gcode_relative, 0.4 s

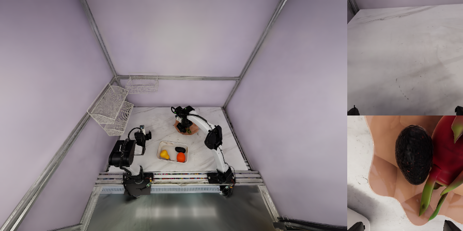R 360 -42 128, 8 -5 -100, 58 -81 9, 77. L 366 327 60, 90 13 -42, 10 -99 -8, 93. Camera -130 68 890, 64 -2 -77, -1 -100 2

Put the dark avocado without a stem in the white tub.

T1 G91 G1 X16.2 Y-2.9 Z-0.3 A0.4 B-0.5 C5.3 S76.7
